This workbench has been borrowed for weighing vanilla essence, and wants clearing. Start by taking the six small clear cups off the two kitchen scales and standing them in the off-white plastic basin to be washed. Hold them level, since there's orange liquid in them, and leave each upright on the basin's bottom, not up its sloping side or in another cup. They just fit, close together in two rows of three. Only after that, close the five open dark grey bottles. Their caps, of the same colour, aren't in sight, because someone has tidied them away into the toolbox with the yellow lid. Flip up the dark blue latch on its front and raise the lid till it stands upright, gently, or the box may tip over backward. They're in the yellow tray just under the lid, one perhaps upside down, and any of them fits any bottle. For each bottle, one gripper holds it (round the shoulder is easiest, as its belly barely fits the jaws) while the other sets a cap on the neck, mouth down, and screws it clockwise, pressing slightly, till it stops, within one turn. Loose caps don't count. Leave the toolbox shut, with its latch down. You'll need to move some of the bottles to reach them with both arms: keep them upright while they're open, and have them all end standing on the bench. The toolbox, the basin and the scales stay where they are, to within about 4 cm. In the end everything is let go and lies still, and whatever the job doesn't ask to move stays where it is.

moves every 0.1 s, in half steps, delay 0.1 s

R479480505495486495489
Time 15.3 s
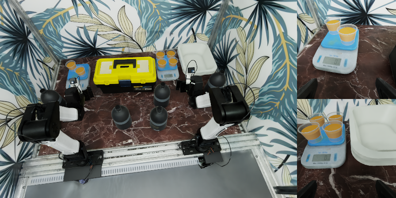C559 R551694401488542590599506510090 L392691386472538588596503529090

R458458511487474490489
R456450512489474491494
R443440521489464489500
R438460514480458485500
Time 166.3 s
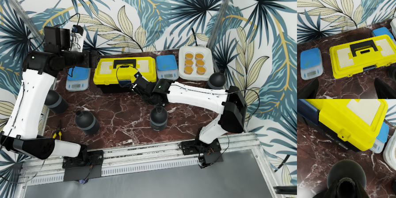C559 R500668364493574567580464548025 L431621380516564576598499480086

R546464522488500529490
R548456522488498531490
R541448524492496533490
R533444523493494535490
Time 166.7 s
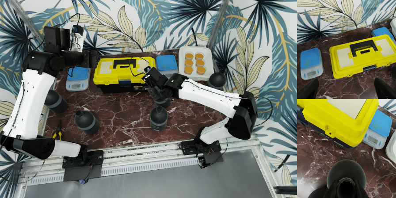C559 R510665368485578560586480547025 L431621380516564576598499480086

R529444522493492537490
R525444521493490537490
R506454515496488530490
R485458508503488523490
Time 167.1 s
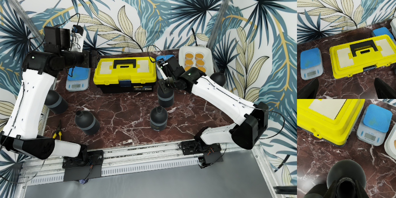C559 R520662371477581554589495545025 L431621380516564576598499480086

R469458506508488517490
R467456508512490518490
R470454512514492518490
R472454514514494516490
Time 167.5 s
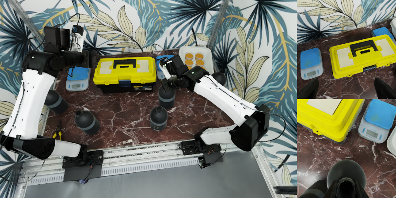C559 R520663370475582551588497548025 L431621380516564576598499480086

R474454517514494516490
R476456517514496514490
R482462516513498512490
R488476513509500507490
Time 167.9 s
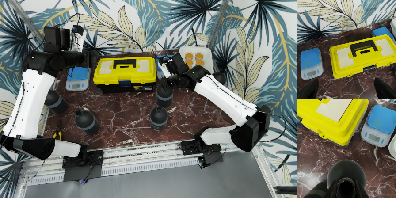C559 R517658371469578554586500550025 L431621380516564576598499480086

R495490505
hold
R502504500
R502504500
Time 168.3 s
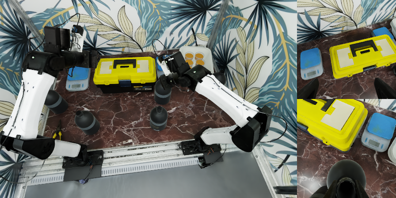C559 R516657372467577555586500551025 L431621380516564576598499480086

R502504500
R502504500
R502504500
R502504500
R502504500
R502504500
R502504500
R531506508498508500490
R560510518500516500490
R578512522498520500490
R592516522500522498490
R586520517498520498490
R579526512496516497490
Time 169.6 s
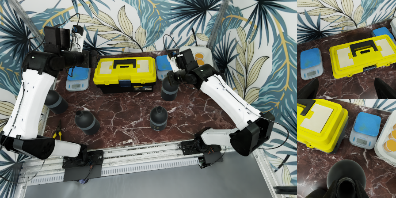C559 R528656377475575561592500538025 L431621380516564576598499480086

R573530512494514499490
R563534510496510499490
R552534507496508501490
R532528504
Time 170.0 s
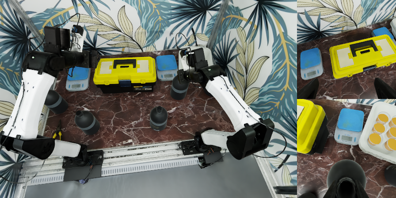C559 R541658380484577562596499527025 L431621380516564576598499480086

R512530502
R498532500
R494536499501496504490
R494530497
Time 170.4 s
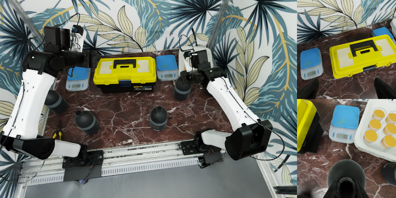C559 R544663380485577562597499525025 L431621380516564576598499480086

R496524499
R498520500
R498522500
R498526498
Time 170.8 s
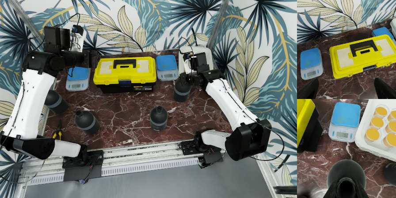C559 R544665381485577562597499525025 L431621380516564576598499480086

R498528498
R498524498
R498518498
R498512498
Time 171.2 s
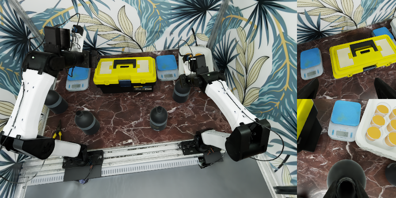C559 R544668380485577562597499525025 L431621380516564576598499480086

R498510498
R498510498
R501512496
R499510496
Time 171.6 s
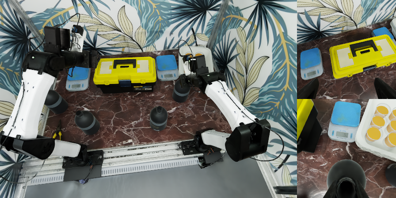C559 R544668381485576563597499525025 L431621380516564576598499480086

R497506496
R498506498
R498506498
R498506498
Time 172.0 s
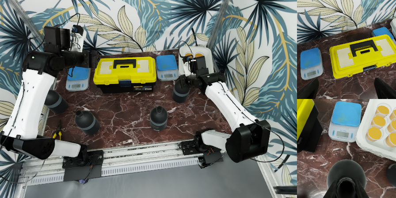C559 R544668380484576563597499525025 L431621380516564576598499480086

R498506498
R498506498
R498504498
R498504498
R498504498
R498504498
R498504498
R498504498498498500528
R498504498498498500528
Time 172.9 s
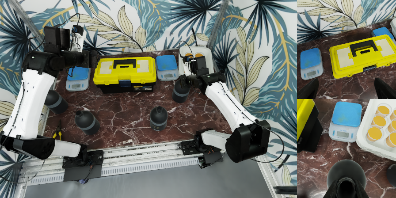C559 R544668381483575564597500526030 L431621380516564576598499480086

R501508496496500499522
R508522485487502494500
R511528481485502492500
R511528481485502492500
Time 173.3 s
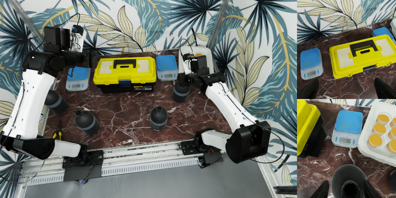C559 R542665382480572567596501527052 L431621380516564576598499480086

R510524485487502492500
R509520489489502494500
R507484495493502495500
R506446501
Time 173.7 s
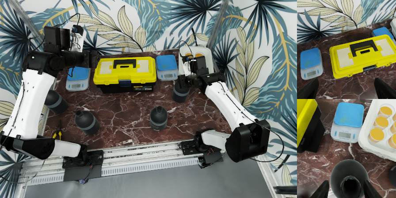C559 R543669380482577561596501527052 L431621380516564576598499480086

R516428482494506499500
R530436456486512498500
R531472448480512497500
R550494440470516496500
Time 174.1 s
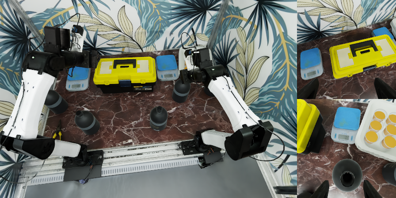C559 R545658379484578561597501525052 L431621380516564576598499480086

R566506442462520497500
R578508472460524497500
R574512502460520499500
R558516518464512499500
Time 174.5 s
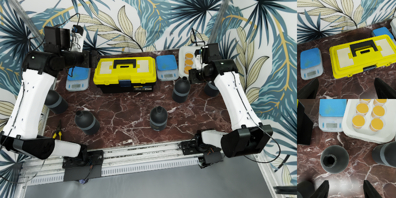C559 R557656374494587550599501511052 L431621380516564576598499480086

R544524532466510502500
R533526543469510502500
R526526546471510502500
R520536551471512502500
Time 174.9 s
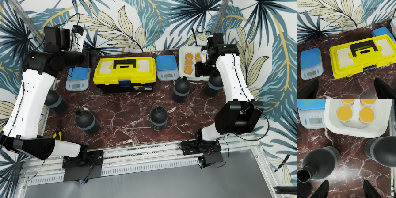C559 R566661383499595532600501501052 L431621380516564576598499480086

R517540553472514500500
R515542556472516500500
R516554550472518500500
R517564543472518498500
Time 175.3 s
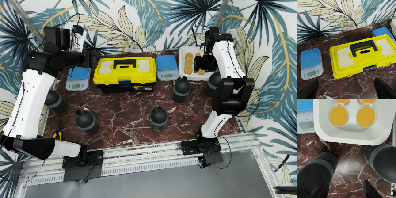C559 R567667395499598519600501496052 L431621380516564576598499480086

R515556526476516499500
R511562511482512498500
R506566499488508498500
R505550493494506499500
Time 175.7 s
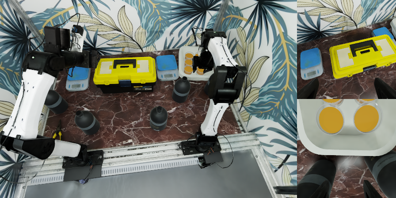C559 R568677399501600510600500491052 L431621380516564576598499480086

R505558495494504499500
R504556501
R502560498
R502548498
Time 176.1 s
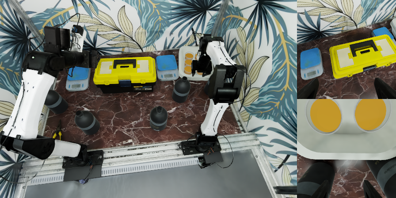C559 R568683398501600508600500490052 L431621380516564576598499480086

R502540500
R502536500496504499500
R503540496494502499500
R501542492492502499500
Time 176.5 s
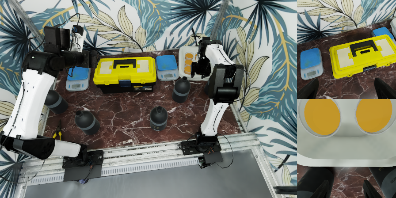C559 R569687399501600509599500490052 L431621380516564576598499480086

R501542490492502499500
R501538490494502499500
R501538490494502501500
R501534490494502501500
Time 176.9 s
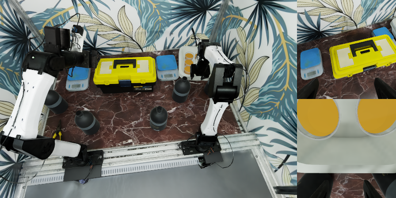C559 R569691399501600508599500490052 L431621380516564576598499480086

R501528492494502501500
R501524492494502501500
R499522490494502501500
R500520488492502501500
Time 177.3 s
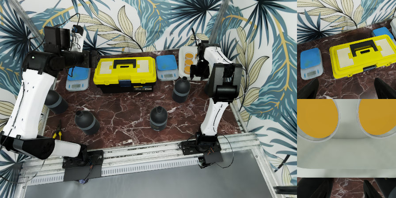C559 R569692399501600509599500490052 L431621380516564576598499480086

R500520486492502501500
R500518488492502501500
R501512490
R501504496
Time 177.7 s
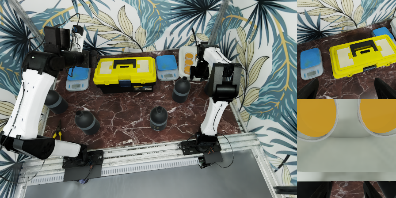C559 R569694398501600506599500489052 L431621380516564576598499480086

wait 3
R496496512
R493492523
R500490532500496498500
R507486535503492496500
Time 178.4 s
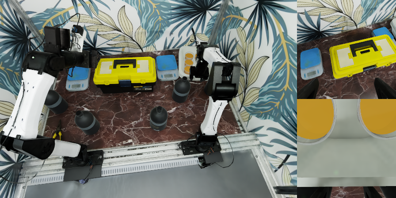C559 R569695400501600504599500488052 L431621380516564576598499480086

R512486530503488494500
R516486532505484493500
R522486535507482491500
R525486538507480491500
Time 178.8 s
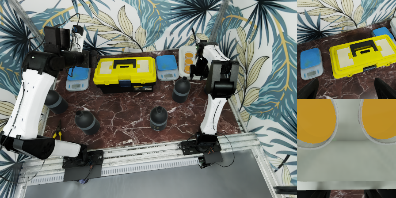C559 R570695402502600502600498491052 L431621380516564576598499480086

R527486538507480491500
R526486536507480491500
R520488531507484493500
R517488526505484493500
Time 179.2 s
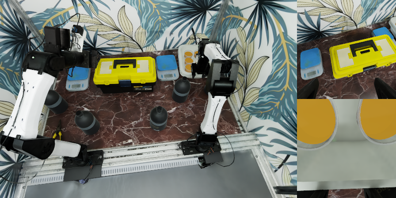C559 R573695406504600504600496499052 L431621380516564576598499480086

R516488528505484493500
R515488526505486493500
R515488526507486495500
R515488526507488495500
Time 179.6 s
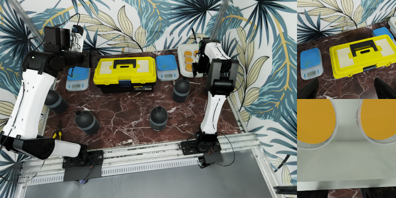C559 R575695407506600503600494504052 L431621380516564576598499480086

R513488524507490495500
R509488521507492495500
R506488519506494497500
R506488519506494497500
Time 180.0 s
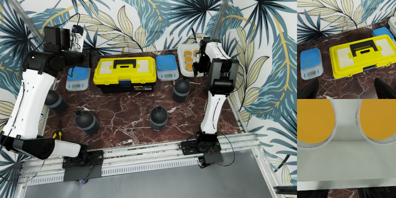C559 R576695408506600504600493506052 L431621380516564576598499480086

R506488519506494497500
R506488519506494497500
R504490517506496497500
R500494512
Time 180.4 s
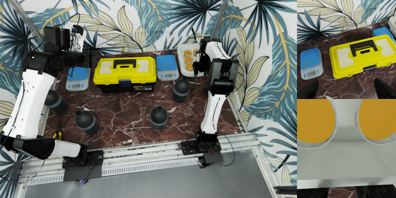C559 R577694409507600505599493507052 L431621380516564576598499480086

R501498508
R499498506
R499498506
R497500504
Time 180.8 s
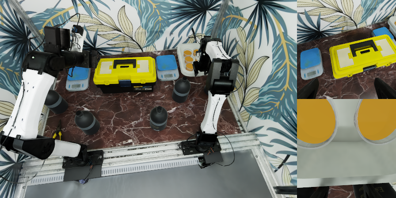C559 R577693410508600506599492508052 L431621380516564576598499480086

R497500504
hold
hold
hold
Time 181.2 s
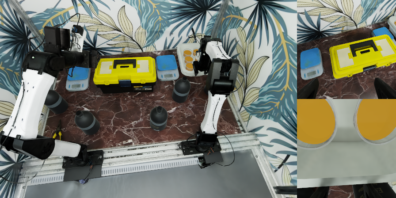C559 R577693410508599507599491508052 L431621380516564576598499480086

hold
R493470495498500502491 L510516499503504510491
R487442494500500502491 L520532499507508523491
R485430490498500502483 L522538499511510528491
R477424477496498501483 L522528499516512532500
R467424459490494503483 L516514502524510533500
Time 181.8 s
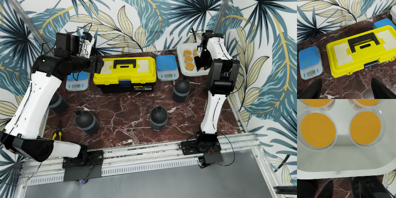C559 R577685414509599512599490508034 L435630380514567573596507475075

R464428455489492505489 L512506504526508532500
R449430455493484505495 L513510506526508532500
R436436451497476508500 L513510508526508534500
R428440452499474510500 L513510508524508531500
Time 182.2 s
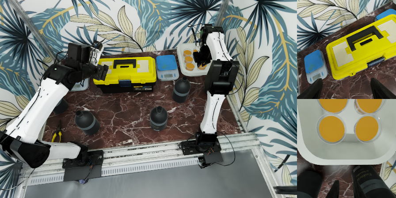C559 R571676412507599512599491514020 L439638379508563577591526469074

R421430453505468511500 L515510508524508533500
R419428455506466513500 L515512508526508534500
R429434458507468511500 L513508508524508531500
R425436458506468513500 L513510506524508531500
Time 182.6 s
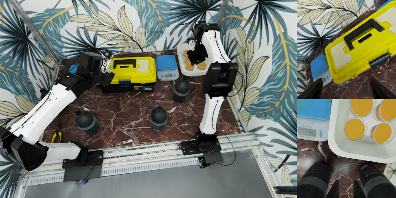C559 R560669410501599517595494529020 L444646379503560580583543464074

R423436460506466513500 L513508508526508532500
R428436462507468511500 L515506506524508529500
R425436460507468511500 L515506506524508529500
R421438457507468511500 L515504508526508530500
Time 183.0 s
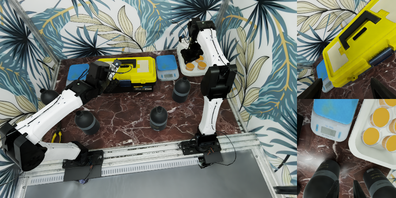C559 R549663408494598520590496544020 L447652379500554584572558463074

R417440455507470511500 L517510508524508529500
R411446454507472511500 L517512506522508531500
R411450454505476511500 L519512509522508529500
R413456456505480511500 L521518509522508531500
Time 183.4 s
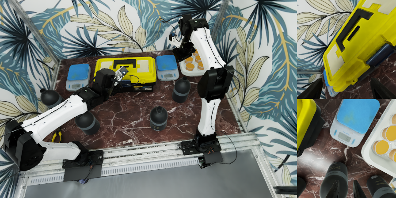C559 R535658406488597523582497557020 L450657379498547588560571464074

R413464458503486508500 L521526509520508533500
R413476458499492508500 L523526509520508533500
R412482462499496506500 L523520509522508531500
R416494467 L523520509522508531500
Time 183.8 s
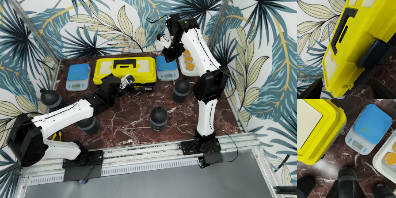C559 R522654403483595525577497564020 L453664379496542591547581464074

R417508471494504501500 L523518507522508531500
R421520476492508499500 L523518507520508529500
R420522477492508497500 L525518507520508529500
R426518476492508497500 L523516507521508527500
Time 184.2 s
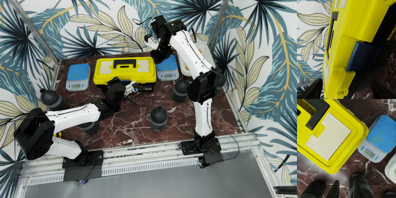C559 R505654399479595525576499566020 L458672379495535594528590468074

R436514478494508497500 L522514505521508525500
R454512478494508497500 L518506504518506520500
R470520482493508495500 L516500504516504516500
R481524487493508495500 L516498504516504514500
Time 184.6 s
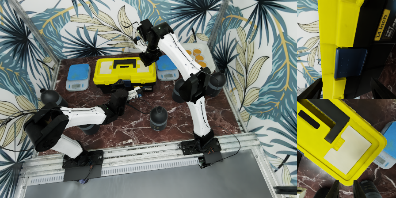C559 R495656398479594525576500565020 L460677379496530595516595471074

R485528490495506495500 L512504502515504512500
R487526488495506495500 L510508499511502511500
R487524490497504496500 L510502499509502509500
R487522490497504496500 L510498499509502507500
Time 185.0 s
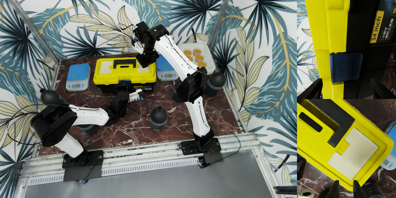C559 R491658397479595525577500564020 L462679380497525597507597476074

R489526492495502495500 L508500499509502507500
R489530492495502495500 L506506497507502509500
R489530492495502495500 L506508497505502509500
R493524491495502495500 L504504497505500505500
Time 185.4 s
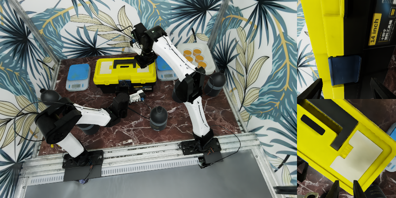C559 R490660398479595525577500563020 L463680380497522597504597478074

R495520491495502495500 L502500498
R499518492495502495500
R501516492497502496500 L503500496
R501510490 L503502496
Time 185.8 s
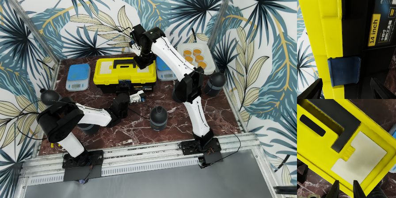C559 R489661398480595524577500563020 L463679380497521598502598480074

R501510490 L501502496
R503506490 L501504496
R503502492
R505500495
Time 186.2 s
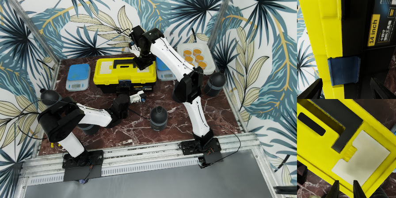C559 R488663397481595524578500563020 L463680379497520598502598480074

R504496497
R503496496
R503494496
R503492496
